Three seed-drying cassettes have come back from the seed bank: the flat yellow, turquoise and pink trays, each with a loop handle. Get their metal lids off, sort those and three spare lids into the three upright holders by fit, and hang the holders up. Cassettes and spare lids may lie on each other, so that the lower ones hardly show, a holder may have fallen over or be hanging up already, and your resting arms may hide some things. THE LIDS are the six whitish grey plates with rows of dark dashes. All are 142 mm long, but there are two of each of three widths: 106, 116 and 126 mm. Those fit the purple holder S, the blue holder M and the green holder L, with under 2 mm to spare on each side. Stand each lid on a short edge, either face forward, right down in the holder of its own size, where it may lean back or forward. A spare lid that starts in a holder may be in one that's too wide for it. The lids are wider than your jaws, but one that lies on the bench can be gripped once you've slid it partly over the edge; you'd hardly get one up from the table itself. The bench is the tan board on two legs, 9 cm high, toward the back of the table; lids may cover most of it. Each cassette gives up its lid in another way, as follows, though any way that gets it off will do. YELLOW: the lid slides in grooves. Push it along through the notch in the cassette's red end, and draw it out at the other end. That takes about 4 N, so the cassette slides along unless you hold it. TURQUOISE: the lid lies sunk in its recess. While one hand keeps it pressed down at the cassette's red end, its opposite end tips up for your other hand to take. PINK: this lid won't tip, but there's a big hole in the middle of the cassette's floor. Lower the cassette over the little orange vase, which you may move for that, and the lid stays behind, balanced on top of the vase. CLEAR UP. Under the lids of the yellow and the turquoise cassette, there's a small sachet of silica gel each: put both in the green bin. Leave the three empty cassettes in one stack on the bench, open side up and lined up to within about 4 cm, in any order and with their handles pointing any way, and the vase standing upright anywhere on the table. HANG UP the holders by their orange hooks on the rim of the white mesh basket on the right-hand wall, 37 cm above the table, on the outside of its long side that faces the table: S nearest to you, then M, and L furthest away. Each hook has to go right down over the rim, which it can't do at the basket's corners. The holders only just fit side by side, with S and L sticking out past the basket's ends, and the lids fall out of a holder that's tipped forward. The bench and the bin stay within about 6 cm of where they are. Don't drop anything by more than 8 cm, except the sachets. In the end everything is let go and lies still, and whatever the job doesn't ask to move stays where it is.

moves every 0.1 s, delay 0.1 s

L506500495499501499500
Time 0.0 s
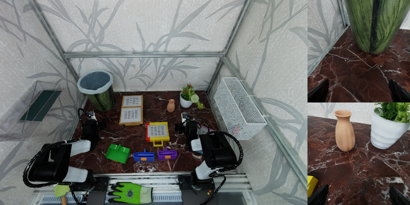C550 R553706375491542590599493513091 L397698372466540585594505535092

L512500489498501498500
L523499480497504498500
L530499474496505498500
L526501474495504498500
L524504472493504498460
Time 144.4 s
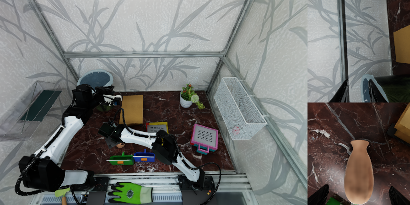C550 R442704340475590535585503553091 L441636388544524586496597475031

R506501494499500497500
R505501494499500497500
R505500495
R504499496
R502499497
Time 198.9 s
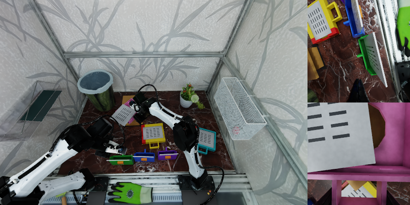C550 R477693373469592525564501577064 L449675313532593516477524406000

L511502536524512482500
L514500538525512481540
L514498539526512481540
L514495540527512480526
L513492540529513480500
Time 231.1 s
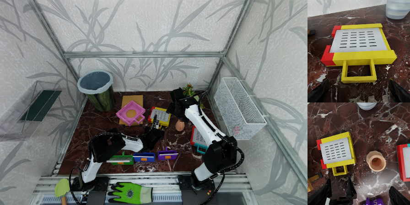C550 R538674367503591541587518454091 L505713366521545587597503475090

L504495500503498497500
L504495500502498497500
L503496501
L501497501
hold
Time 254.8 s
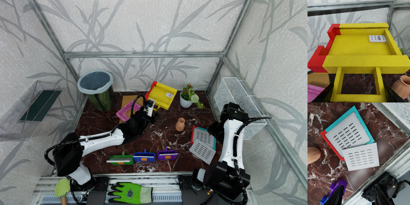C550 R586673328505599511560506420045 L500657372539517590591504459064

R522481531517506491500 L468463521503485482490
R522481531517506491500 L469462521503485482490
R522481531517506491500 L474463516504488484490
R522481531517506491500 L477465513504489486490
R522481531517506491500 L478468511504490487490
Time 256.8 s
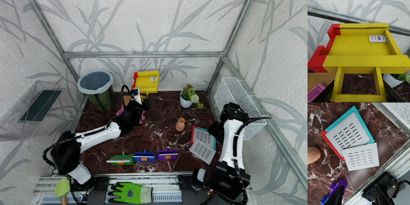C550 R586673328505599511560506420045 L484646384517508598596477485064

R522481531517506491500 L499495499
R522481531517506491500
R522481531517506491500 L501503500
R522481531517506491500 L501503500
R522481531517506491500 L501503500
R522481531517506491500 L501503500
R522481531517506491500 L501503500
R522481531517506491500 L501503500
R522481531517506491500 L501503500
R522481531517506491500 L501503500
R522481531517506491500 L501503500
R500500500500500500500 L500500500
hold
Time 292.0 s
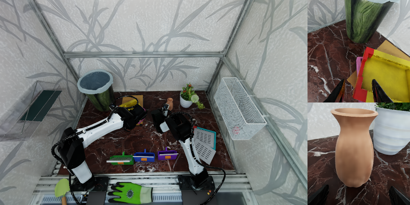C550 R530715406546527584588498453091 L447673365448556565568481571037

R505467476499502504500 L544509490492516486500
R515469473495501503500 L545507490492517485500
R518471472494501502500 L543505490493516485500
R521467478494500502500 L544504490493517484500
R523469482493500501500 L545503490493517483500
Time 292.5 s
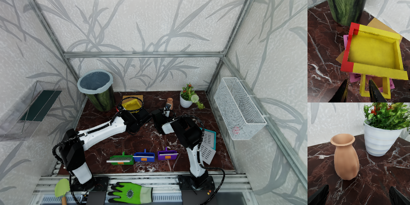C550 R532703396545530584588501452091 L460678362465567566577480561032

R529471482491500500500 L547502489493517483500
R533471484491500501500 L548501489493518482500
R533471485491500501500 L549501489493518482500
R533472486491500501500 L550501489493518482500
R532474486491500500500 L550502489494518482500
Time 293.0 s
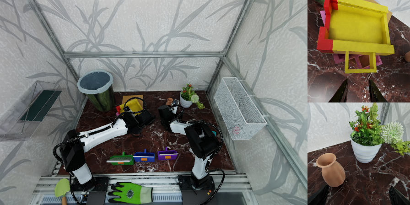C550 R543689392546535581587500450091 L473682359485576564583475550032

R533475486491500500500 L551503489494519482500
R533474487492500500500 L551504490494519483500
R523480490493499501500 L543501493495515485500
R521477491495500501500 L547503492495517484500
R521474491496500502500 L553507490493519483500
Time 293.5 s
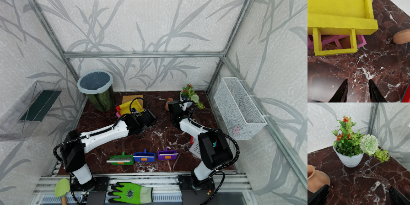C550 R556681389549541577585497447091 L484685356505581559586467539032

R519472493498501502500 L551507490494519484500
R513475495 L555508488494520483500
R503482498 L558506487493522481500
R499489498 L553503489494519482500
R499489499 L556503488494521481500
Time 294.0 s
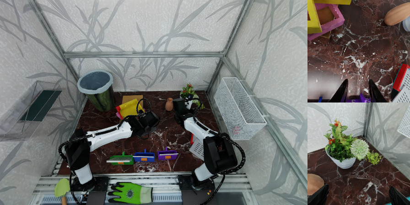C550 R562676387550544575584496446091 L497691353523584549587460528032

R499488499 L559502486494522480500
R499487500 L553499488496520481500
R500487500 L556498486495521480500
R500490500 L559496485495522478500
R501495500 L552494487496520480500
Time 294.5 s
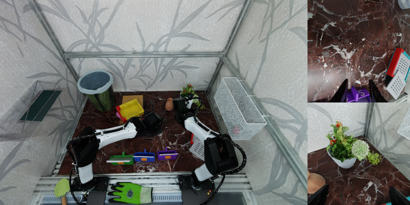C550 R562674387549544575585497447091 L509698350541584536585451517032

R501500499 L556493486496521478500
R501502500 L560489485496523476500
L554485487498520478500
L557484486497522476500
L561480485497523473500
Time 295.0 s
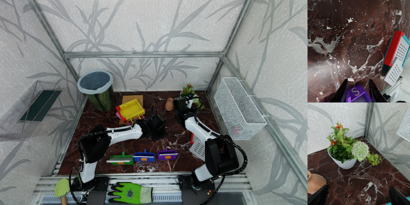C550 R562673387549544575585497447091 L520706346554581521582443510032

L555476489499520475500
L555479486499522474500
L557479483498524473500
L562481481497526470500
L562484478496527469500
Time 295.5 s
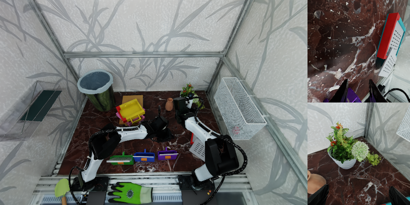C550 R562673387549544575585497447091 L533712342569572503572431501032

L558484474496528469500
L553481473496527469500
L543473478498522472500
L536470479499520473500
L531474480500518476500
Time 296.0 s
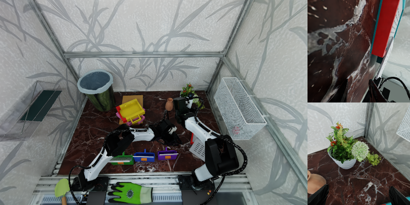C550 R562673387549544575585497447091 L547720337580557482557418496032

L529477480500517477500
L525480481499516480500
L520480482499514483500
L516483484499512485500
L514485484500511487500
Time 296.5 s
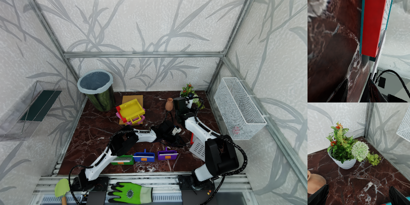C550 R562673387549544575585497447091 L553720334585545473544411492032

L514488484500511487500
L513490483500511488500
L512492482500511488500
L510492484499510490500
L508492485499509492500
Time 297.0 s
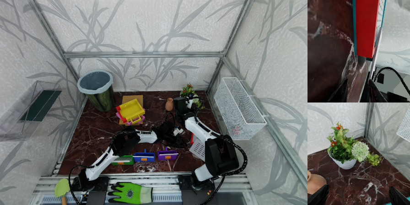C550 R562673387549544576585498447091 L555720332587539469537408489032

L507492486499508493500
L506492486499508494500
L506493486499508494500
L506493486499508494500
L505493488499507494500
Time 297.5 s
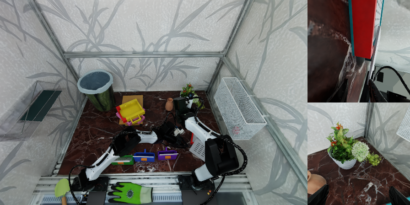C550 R562673387549544576585498447091 L556719332587537468535407489032

L502494491499505496500
L501495495499503497500
L500496498
L500497499
L500497500
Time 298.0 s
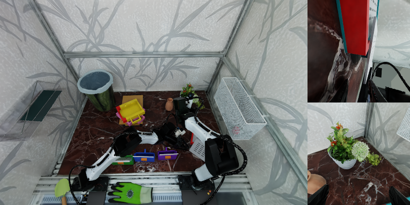C550 R562673387549544576585498447091 L557719329587533463531406488032

L500498501
L500498501
L500498501
L500498501
L500498501
L500498501
hold
L500498501
hold
R509496497500502500500 L503499500500499500500
R517492494500505500500 L506500499500499501500
R529485491501508500500 L510499497
R535478487501509500500 L515499497
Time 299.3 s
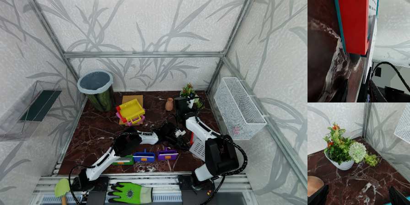C550 R565673387551544574583497444091 L558718328587532462530405489032

R537471485502510500500 L517498497
R537465484503510500500 L518498498500497501500
R536463485504510500500 L517499499500497502500
R537465484503510500500 L517499500500497502500
R526473487502507500500 L513498502501497502500
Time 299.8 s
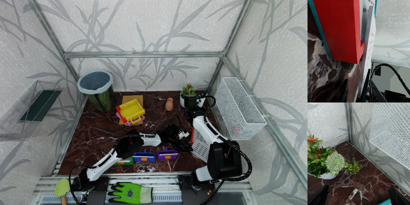C550 R580666383561543567574499433091 L563718325586531461529405488032

R522475488502506500500 L512499501501497502500
R519477488502505500500 L511498501
R520476488502505500500 L513497501501498501500
R516477490502504500500 L511497502
R507480493 L509497503
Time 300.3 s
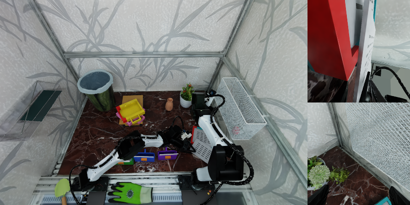C550 R591662380567542561567499426091 L567718323586532461529405488032

R500484495 L506497504501498500500
R499487495 L505495505501498500481
R499486496 L505493504501497501480
R499486496 L505488504501497501489
R499486496 L505487504
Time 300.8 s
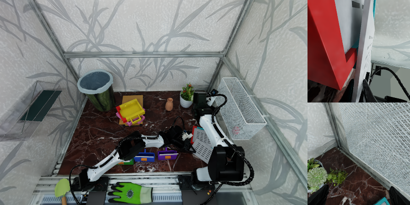C550 R592660379568543560566499425091 L568718322586532460529405488014

R499487497 L505484504
R499492498 L505482504
R499498500 L506479504
R499502500 L506476504501498500500
R499503501 L505477504
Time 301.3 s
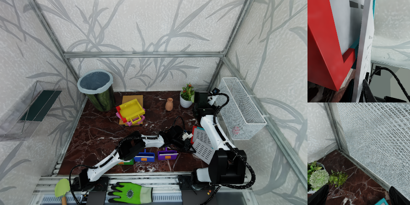C550 R592656378568541561567501425091 L568717322586532460530405488013

R499502501 L505477504
R499502501 L505478504502497500500
R499501501 L505478504502497500487
L505478505502497500487
L503485505500496503492
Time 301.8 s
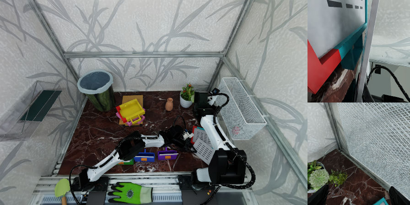C550 R592657378568541561567500426091 L570712322587528459525404485006

L498506507498495507500
L498505507498496505500
L498504506499497505500
L498504507499497504497
L498505507499497503497
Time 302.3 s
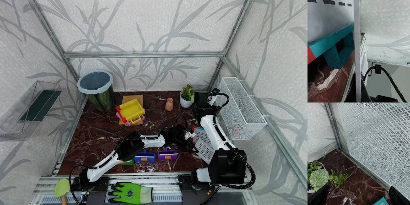C550 R592657378568541561567500426091 L570710320586530459527405486004

L498505507500497502497
L499505507500497502497
L499505506500497502497
L498505506
L498505505
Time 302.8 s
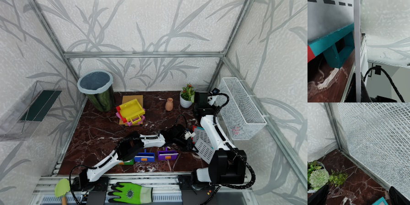C550 R592657378568541561567500426091 L571710321586531460528405486004

L498505504
L498505503
L498505503
L498505502
L498505502
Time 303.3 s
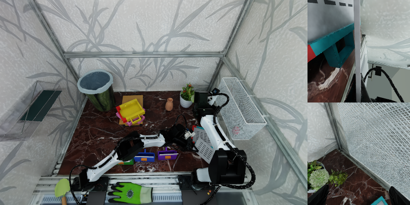C550 R592657378568541561567500426091 L571710321587532461528405486004

L498505501
L498505500
L498505499
L499505498
L499505498
L499504498
L499504498
L499504498
L499504498
L499504498
L497500499
L495497500499502500497
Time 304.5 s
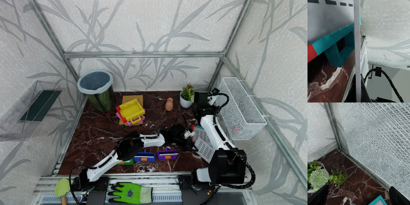C550 R592657378568542561567500426091 L570710322587532462528405486004

L492488503
L491478507
L489469511504501499497
L490461512508501497497
L489454510517504495497
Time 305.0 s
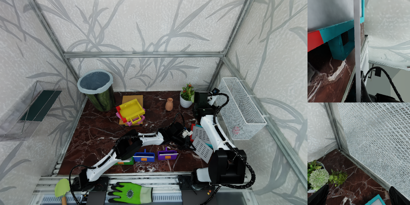C550 R592657378568542561567500426091 L566710325586535462533406489004

L489446506524507493497
L487442503529511493497
L486438500532514492497
L486436499533516492497
L487434498533518491496
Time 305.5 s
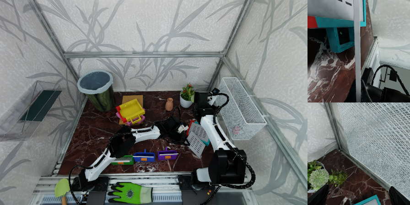C550 R592657378568542561567500426091 L557707331580552470544415470004

L488432498533519491496
L489430499532520491496
L490429500532520490496
L490428501532520490496
L491427502532521490496
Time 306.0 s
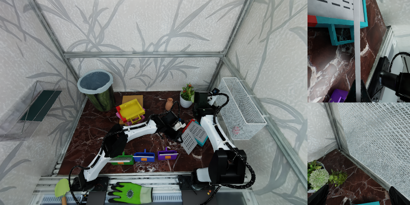C550 R592657378568542561567500426091 L544701334567570475548433443004

L493425504533521489496
L494425505532521489496
L494425505532521489496
L505429502525518486496
L506429499525519486496
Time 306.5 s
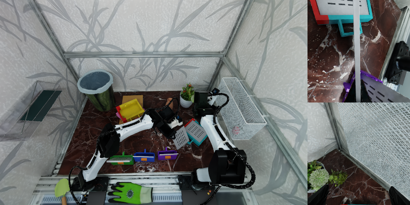C550 R592657378568542561567500426091 L532695338554583485544457421004

L505430497526521487496
L501429493527523488497
L500427489527524489496
L500430484526525490496
L498436480525526492497
